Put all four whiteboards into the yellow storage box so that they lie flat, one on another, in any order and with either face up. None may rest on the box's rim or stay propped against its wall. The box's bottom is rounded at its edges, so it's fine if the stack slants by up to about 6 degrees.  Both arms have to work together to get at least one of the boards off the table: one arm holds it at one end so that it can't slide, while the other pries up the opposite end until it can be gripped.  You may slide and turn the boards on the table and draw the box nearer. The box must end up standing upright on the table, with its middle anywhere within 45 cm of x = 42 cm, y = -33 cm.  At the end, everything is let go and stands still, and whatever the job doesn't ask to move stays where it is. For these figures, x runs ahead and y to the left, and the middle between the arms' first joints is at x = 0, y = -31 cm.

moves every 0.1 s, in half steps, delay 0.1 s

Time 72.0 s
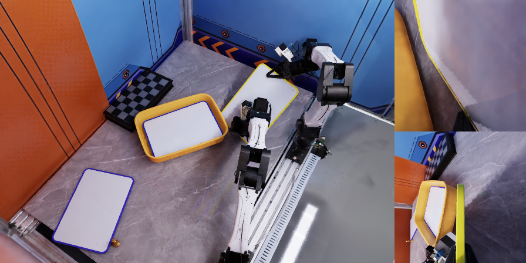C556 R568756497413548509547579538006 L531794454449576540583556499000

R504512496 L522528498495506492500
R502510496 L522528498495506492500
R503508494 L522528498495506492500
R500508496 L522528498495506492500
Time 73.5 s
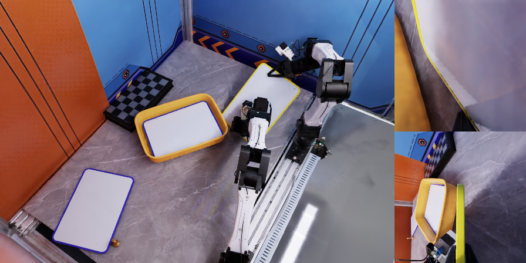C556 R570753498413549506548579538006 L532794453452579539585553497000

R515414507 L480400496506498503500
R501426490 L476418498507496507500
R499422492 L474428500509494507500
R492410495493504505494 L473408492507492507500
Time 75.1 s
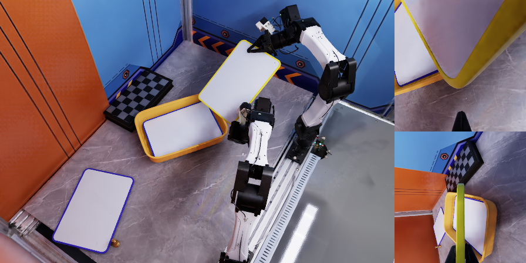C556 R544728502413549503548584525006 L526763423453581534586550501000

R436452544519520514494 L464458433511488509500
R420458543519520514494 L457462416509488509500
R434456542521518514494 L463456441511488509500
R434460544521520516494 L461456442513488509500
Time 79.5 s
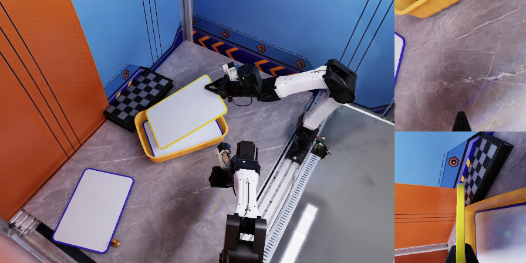C556 R504748474410532531536593510006 L508767382443577528582553520000

R498488498
R498492498
R500496498
hold
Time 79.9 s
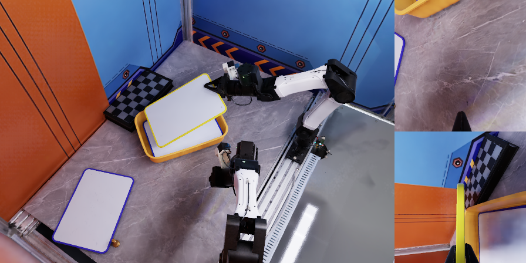C556 R503746474410530531534593510006 L508767382443577528582553520000

hold
hold
R496528502 L480502494504492500514
R492558503500502500494 L461504488508484501506
R492564503 L461502488508484501500
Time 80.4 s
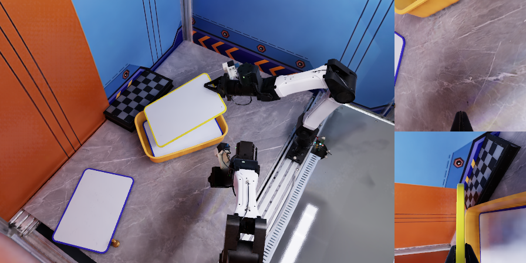C556 R502745474409528531533594511006 L506767382443577527582553521005

R492580499499504494494 L449500489512480501506
R490576495497502494494 L437498490516476501512
R487566493 L417502483518470502507
R489564493 L413502482518472502513
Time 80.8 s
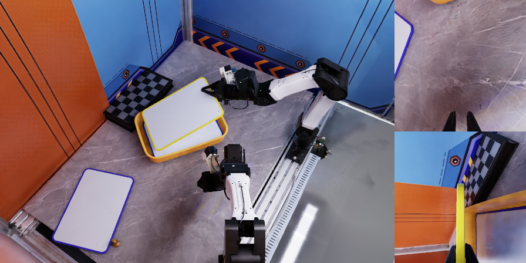C556 R500752474409528531532594511006 L497769378440576522578552534014

R493562493498504496494 L417502487520476502513
R492560495498504496494 L418502491520478500508
R498552498498504496494 L442498499516486499500
R502552498499506494494 L440496503516486501512
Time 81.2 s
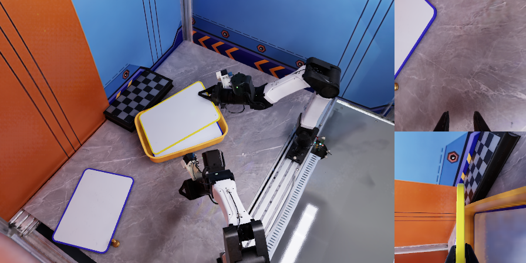C556 R497757473408527530531594512006 L483771373436575517571549550027

R506552499499506494494 L436498500516486501511
R504554496497504494494 L422504493516482501506
R508556499497504492494 L438506495512486501500
R510552499497506488514 L438508498512488501511
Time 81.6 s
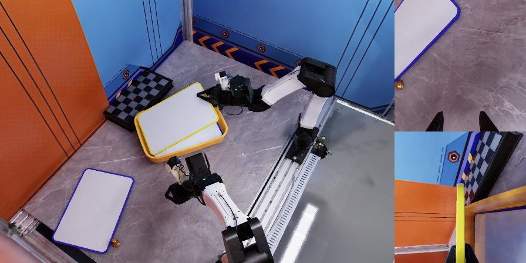C556 R495758472408525530529595512006 L472771370434574514564546561037

R512548499497504484514 L432512500512488499511
R514546499500504482512 L418514495514484499506
R514550501500504480500 L436510498512488499500
R514552501503504470512 L435504504514490501511
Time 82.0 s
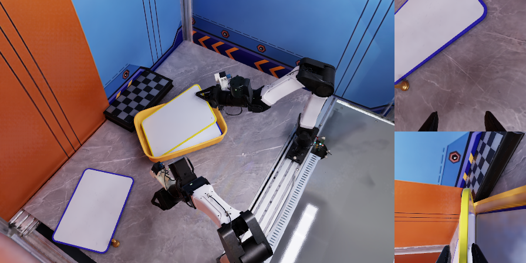C556 R495758472408524531529595512019 L461773366433574510558543570048

R512552499507504463512 L429502504514490503511
R512552499510504455507 L412502500516486503506
R514548497512502461500 L425496505514488503500
R520560500512504457513 L423486513518490506511
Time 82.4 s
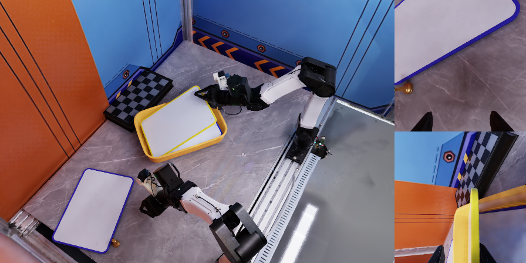C556 R494758472410530531535593513031 L451777362434575506552540576058

R524572502512504453513 L417484513517488508511
R522576502515504449507 L405488506518486506506
R522568502514504455500 L419490505516488505500
R528576504514504453500 L421490507516488505511
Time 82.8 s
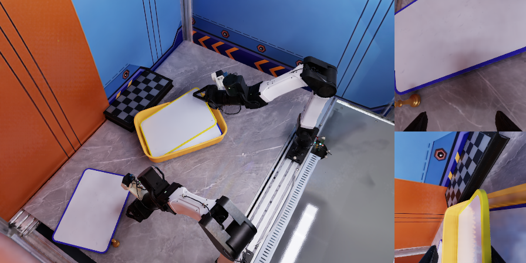C556 R494760472414538533545587517043 L440778359433574504544536582068

R532588505515504449500 L417492507516486505511
R534594507515504447500 L403494503518484506506
R532588505512502451500 L420494501516486505500
R536592507513502449500 L420494501516484505509
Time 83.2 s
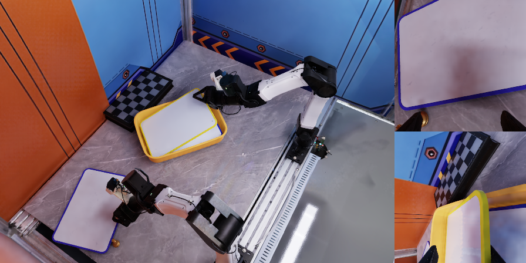C556 R495762473419545536555581521043 L428779357433574501537532587079

R537592507513502447500 L416494501518484506509
R539594508515502443500 L402496497518480506505
R540588506513502449500 L420496497516482505500
R544584506513502447500 L422498497516482505500
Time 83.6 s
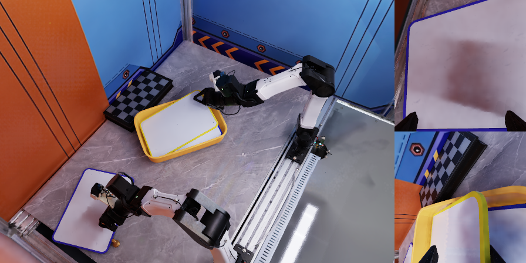C556 R496766474425553539564573525043 L417780354432574498529528592087

R546582506515502447500 L418500497518482506500
R548580506515502443500 L404502493518478504500
R546578504513502449500 L422502493516482503500
R550566506510502455500 L424504491514480501500
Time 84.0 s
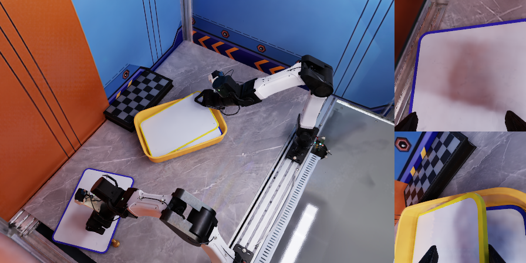C556 R498769474431560542572564528043 L405781352431573496519523595087

R552556507507502463500 L426510491514480499500
R552544507505500466500 L411514488516476499500
R546536506504500472500 L431516486514480499500
R547518508504500474500 L435518482514478497500
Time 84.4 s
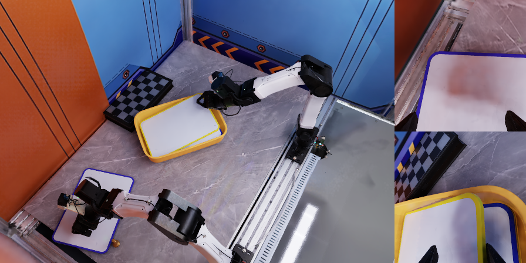C556 R500771475436564543577557529043 L392781350431572493508518598087

R547502508504500478500 L431518486514476495500
R551492511504500478500 L413516486516472497500
R546502506504500478500 L435518488514476497500
R550502504500500474500 L443526481514472495500
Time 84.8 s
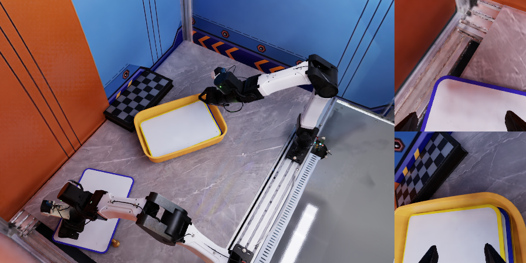C556 R502764476435562544576558530043 L380782347431572490497511599087

R556504503499500470500 L442528479515468493500
R558500505499500470500 L431524482516468495500
R553516491493496463500 L457524482510474495500
R548544476488494455500 L491528483505484492500
